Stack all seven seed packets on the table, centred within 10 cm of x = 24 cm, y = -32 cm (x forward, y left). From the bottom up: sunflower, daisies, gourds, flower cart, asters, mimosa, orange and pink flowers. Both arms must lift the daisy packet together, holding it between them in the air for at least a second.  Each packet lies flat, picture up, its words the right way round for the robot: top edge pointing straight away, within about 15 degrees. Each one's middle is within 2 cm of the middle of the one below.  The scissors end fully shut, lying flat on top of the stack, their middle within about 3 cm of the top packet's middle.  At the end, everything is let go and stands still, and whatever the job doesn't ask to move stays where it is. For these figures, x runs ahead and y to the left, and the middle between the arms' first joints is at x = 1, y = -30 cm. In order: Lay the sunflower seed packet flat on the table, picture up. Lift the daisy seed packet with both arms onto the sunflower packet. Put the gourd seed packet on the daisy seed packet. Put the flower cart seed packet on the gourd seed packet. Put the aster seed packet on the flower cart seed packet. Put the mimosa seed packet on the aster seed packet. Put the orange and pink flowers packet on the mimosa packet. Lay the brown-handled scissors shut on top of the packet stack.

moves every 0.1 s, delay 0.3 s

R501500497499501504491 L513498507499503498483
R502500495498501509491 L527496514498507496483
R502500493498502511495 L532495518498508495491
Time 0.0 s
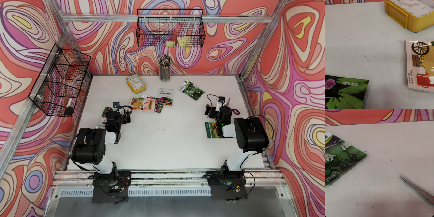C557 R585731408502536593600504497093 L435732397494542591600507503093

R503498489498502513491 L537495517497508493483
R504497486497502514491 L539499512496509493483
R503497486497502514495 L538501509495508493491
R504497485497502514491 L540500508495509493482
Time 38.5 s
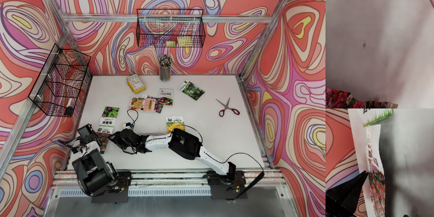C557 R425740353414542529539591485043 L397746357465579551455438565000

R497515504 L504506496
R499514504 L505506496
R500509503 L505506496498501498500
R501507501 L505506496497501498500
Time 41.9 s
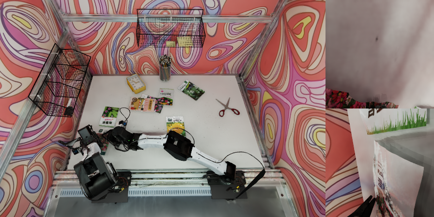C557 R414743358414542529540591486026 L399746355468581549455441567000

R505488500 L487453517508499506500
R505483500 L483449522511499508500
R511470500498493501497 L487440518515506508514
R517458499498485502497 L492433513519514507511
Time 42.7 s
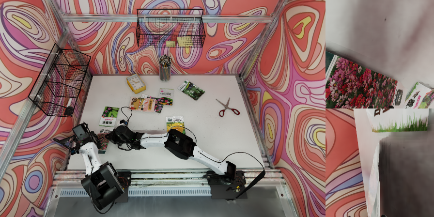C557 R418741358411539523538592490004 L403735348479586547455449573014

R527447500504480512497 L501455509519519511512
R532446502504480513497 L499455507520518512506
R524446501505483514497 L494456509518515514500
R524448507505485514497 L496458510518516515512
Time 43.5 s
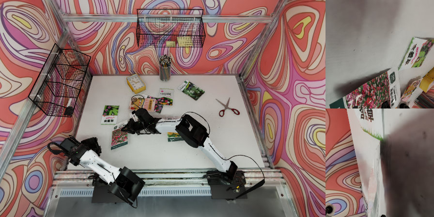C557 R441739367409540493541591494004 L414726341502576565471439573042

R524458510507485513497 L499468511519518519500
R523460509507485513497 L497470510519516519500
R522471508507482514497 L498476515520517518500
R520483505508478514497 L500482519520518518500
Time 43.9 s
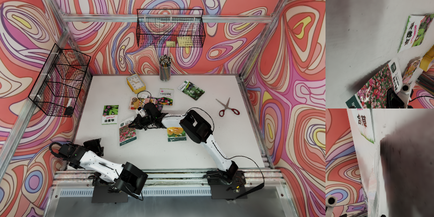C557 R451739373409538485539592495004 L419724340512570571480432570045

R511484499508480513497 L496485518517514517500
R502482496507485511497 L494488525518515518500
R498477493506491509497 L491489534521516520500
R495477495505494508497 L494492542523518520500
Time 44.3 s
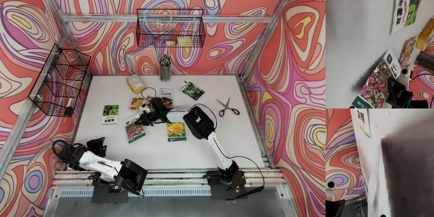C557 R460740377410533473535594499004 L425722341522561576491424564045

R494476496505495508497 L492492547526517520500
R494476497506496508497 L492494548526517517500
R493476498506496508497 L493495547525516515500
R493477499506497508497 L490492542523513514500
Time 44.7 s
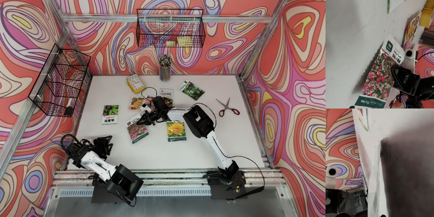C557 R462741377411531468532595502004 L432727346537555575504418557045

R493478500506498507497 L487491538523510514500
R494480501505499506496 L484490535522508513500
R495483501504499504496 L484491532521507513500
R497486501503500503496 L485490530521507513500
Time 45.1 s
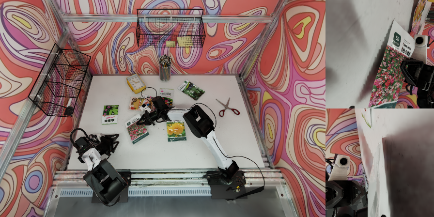C557 R461740377411529466530595503005 L438735352552549570512415551045

R498488501 L485488529521506513500
R500491501 L485487528520506513500
R500493500 L485487527519505512500
R501498500 L485487527519505512500
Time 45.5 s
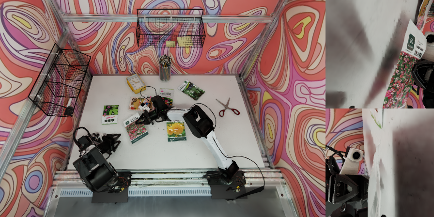C557 R460737377410527466526596507005 L439740355557547568513414548045

R501502499 L485487527518504511500
R501505499 L485488526518504511500
R501506499 L484489525516503512500
R501505499 L482489524515502513500
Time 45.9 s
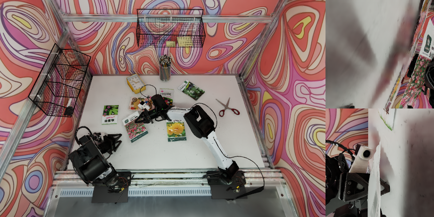C557 R460734377409526466524597509005 L440742356560544566514412545045

R502505499 L482489523514501514500
R501505500 L481489522513500514500
R501504500 L481489522512499514500
L480489522512499513500
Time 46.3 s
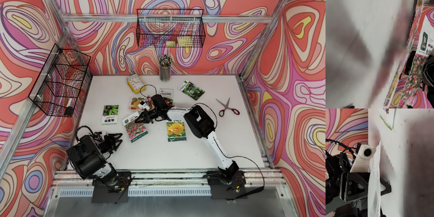C557 R460734377409526466525597508005 L441742357563540566514410541045

L481489521512499513500
L483489519511499511500
L488490514509500508500
L493492509507500505500
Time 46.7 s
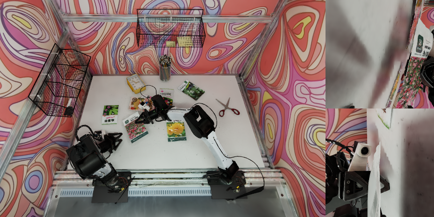C557 R460735377410526467525596507005 L440742358562541567517410540045

L496495506505500502500
L498497503503500501500
hold
hold
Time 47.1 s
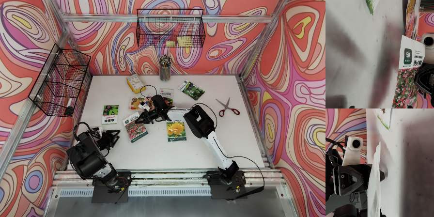C557 R460735377410527467526596507005 L436740362558541570524409533045

L502499499
L502499499
L502500499
L502500499
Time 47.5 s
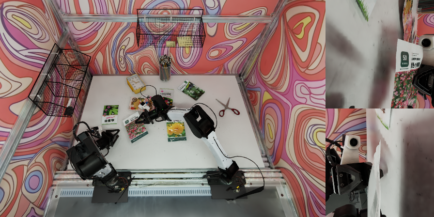C557 R460735377410527467526596507005 L436739362557541571526409532045

L502500499
L502500498
L502500498
L502500498
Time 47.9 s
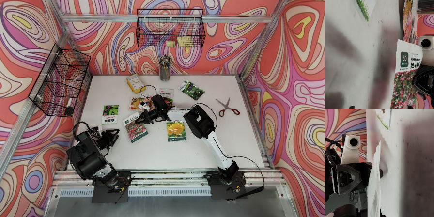C557 R460735377410527467526596507005 L436739362557541571525409532045

L501501498
L501501498
R500502500 L506500513501500500500
R500503500 L511499527503499501500
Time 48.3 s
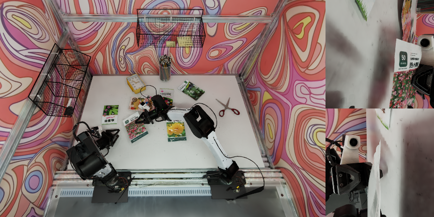C557 R460735377410527467526596507005 L436739363558540571525408531045

R499505500 L512498539505498502500
R499505500 L510500540503495502500
R500505500 L510500538502493503500
R499505500 L514500533501495503500
R500505500 L517503529500496502500
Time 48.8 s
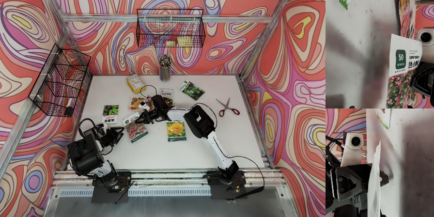C557 R460735377410527467526596507005 L443740367563538568525408530045

R499503500 L509500523501496501500
R498501501500499501496 L500494520504496501500
R497491501499499505496 L494483516508496498490
R497482500497499509496 L493477512511497494490
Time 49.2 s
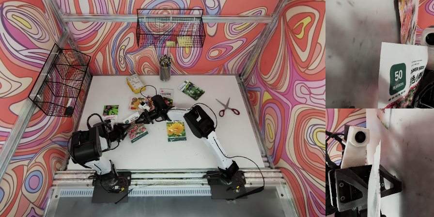C557 R460735377410527467526596507005 L452742373565540565525408531045

R498473500496499511496 L493469507511497492483
R500466499495498511496 L493465502510497490488
R500456500496498512496 L492455501511497489482
R501447501497499512496 L492444502514498489488
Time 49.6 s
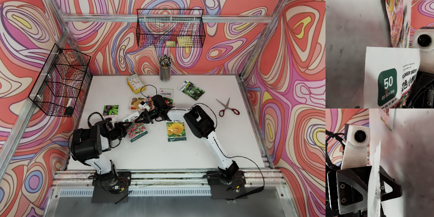C557 R460734377408523467523597506005 L453738376566534567521406526033

R502444501498499512496 L492436503518499490488
R503445502500500513496 L491436502519499490493
R503459501500500511496 L490453502515498491490
R504473501498500508497 L490470501511497492492
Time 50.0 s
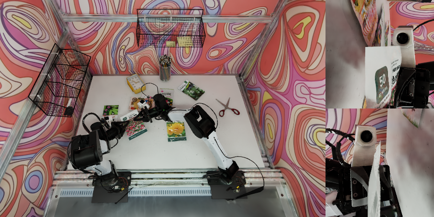C557 R459724376407513466514599499005 L452726374568520571511402517012

R504484502498500505497 L491482502507496495494
R504489502499500503497 L492487504506495498495
R503491502 L491489505505495500500
R503493503 L491492505504495501500
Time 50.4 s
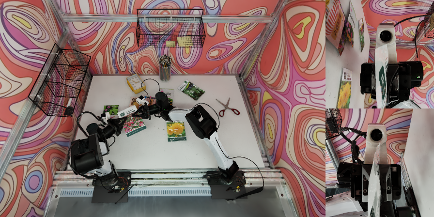C557 R458714376406503465504600498004 L451715374570505571501400506005

R503495503 L491494505503495501496
R503495503 L491495505503495501496
R503495503 L492495505503495501496
R503496503 L493496505503496501496
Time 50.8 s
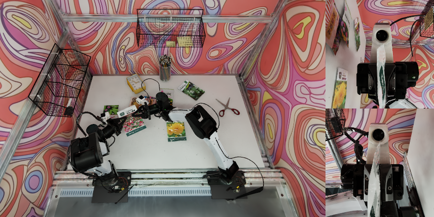C557 R458712375406502465503600497005 L451713373570502571499400505005

R503497503 L493497505502496501496
R503498503 L493498505502496501497
R503499503 L494499505501496500496
R503499502 L494499505501496500496
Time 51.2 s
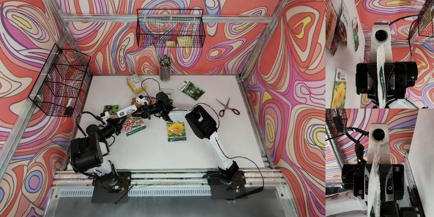C557 R458712375406501465501600498005 L451712373571501571499400503004

R503499502 L494499505501496500496
R503499502 L494499504501496500497
R503500502 L494499504500496501497
R503500502 L494500504500496501497
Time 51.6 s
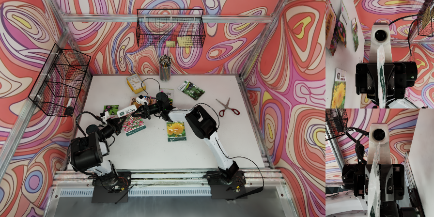C557 R458711375406501465501600499005 L451712373571501571499400502004

R503500502 L494500504500496501496
R503500502 L494500504500496501496
R503500502 L494500504500496501496
R503501502 L494500504500496501496
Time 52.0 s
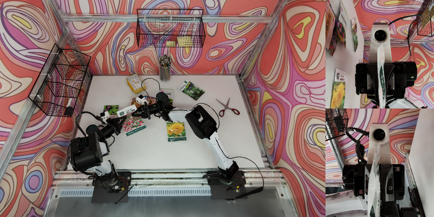C557 R458711375406501465501600499005 L451712373571501571499400502005

R510500503500501500496 L501500505500498501496
R517499503500503500496 L508500506500499501496
R529499504501505501496 L520500508500501501496
R538498505502507501497 L529500510500503501496
R544498506502508502497 L535500512501504501496
R547498506502509502497 L538500513501505501496
R538498506502507502497 L529500512501503501496
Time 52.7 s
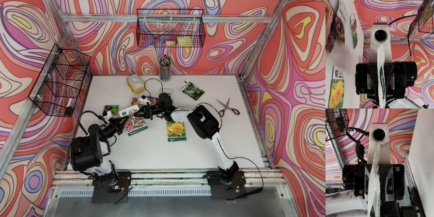C557 R463711375405501468501600498004 L455712373573501568499400502005

R538497505502507502497 L529499511501503501496
R541497505502508501497 L532500511501504501496
R542498504502508501497 L533500511500504501496
R544498504502508501497 L535500512500504501496
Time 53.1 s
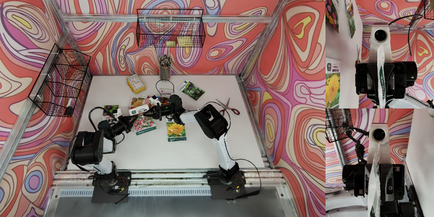C557 R475711376403501477501600498004 L468712375579501562499400502004

R544500504501508501497 L536501511500504501496
R544502503501508501497 L535503511500504501496
R545502503501508501497 L536503512500505501496
R545502503501508500497 L537502511500505501496
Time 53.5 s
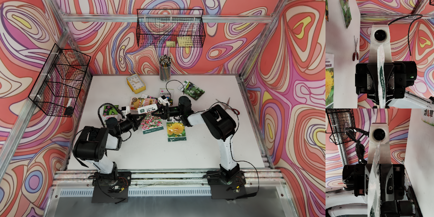C557 R487710377401501486501600499005 L480711377584500554499400502005

R542501502501507500496 L534502511500504501496
R543502501500507500496 L535502510500504501496
R544504501499508500496 L537503510499504502496
R537504500499507500496 L529504509499503502496
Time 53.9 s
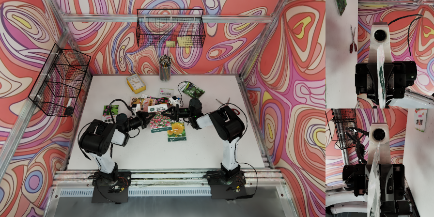C557 R501711378400501496501600499005 L493711378589500545499400501005

R536504501499506500496 L528504509499503502496
R535505501499507500496 L528505509499503502496
R535506501499507500496 L528505509499503502496
R531505500499506500496 L524505508499502502496
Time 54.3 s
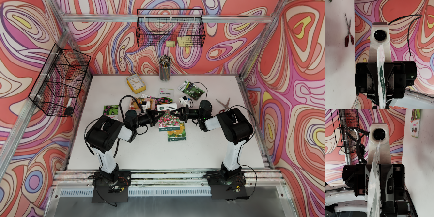C557 R513710379400501504501600499005 L505710380593499538499400501005

R520505500499504500496 L512505507499500502531
R511505500 L504505506499499502531
R505505500 L492505500499500501522
R495501498 L492505484499506501500
